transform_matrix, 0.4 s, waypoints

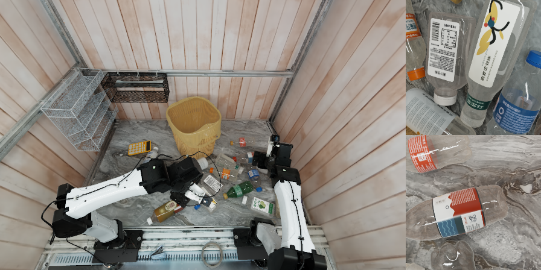R 289 -366 217, 71 -15 -69, -20 -98 1, 95. L 142 -31 232, 23 -38 -90, -75 51 -41, 90. Camera -125 -57 882, 64 -2 -77, -2 -100 1
right matrix: 0.675 -0.205 0.709 0.289 -0.137 -0.979 -0.153 -0.366 0.725 0.006 -0.688 0.217; gripper: 0.095
left matrix: -0.616 -0.752 0.235 0.142 -0.771 0.513 -0.378 -0.031 0.163 -0.414 -0.896 0.232; gripper: 0.090

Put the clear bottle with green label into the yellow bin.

right matrix: 0.665 -0.208 0.717 0.291 -0.143 -0.978 -0.151 -0.366 0.733 -0.002 -0.680 0.224
left matrix: -0.789 -0.599 0.140 0.111 -0.613 0.747 -0.257 -0.048 0.049 -0.288 -0.956 0.239; gripper: 0.089
